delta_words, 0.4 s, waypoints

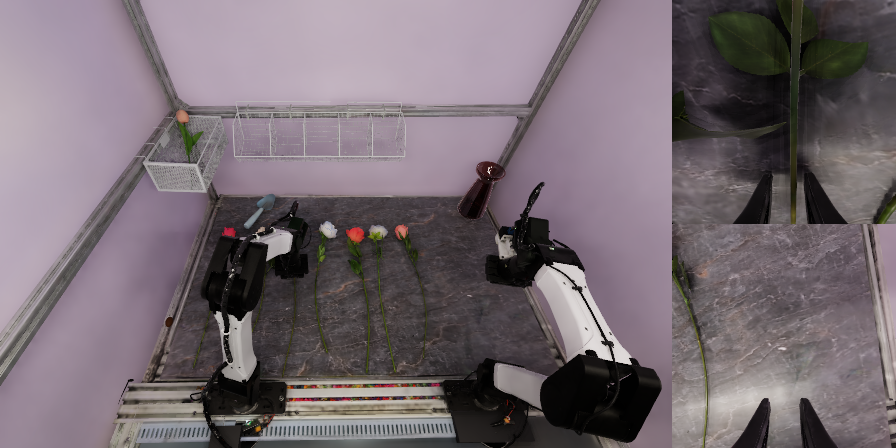R 442 692 420, 8 91 40, 99 -1 -17, 24. L -136 851 510, -4 99 12, 99 2 11, 24. Camera 866, 1 75 66, 100 -1 0

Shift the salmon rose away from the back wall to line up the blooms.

R right 0 tipaway 0 open 1 L left 37 up 112 near 27 tipaway 2 tipright 1
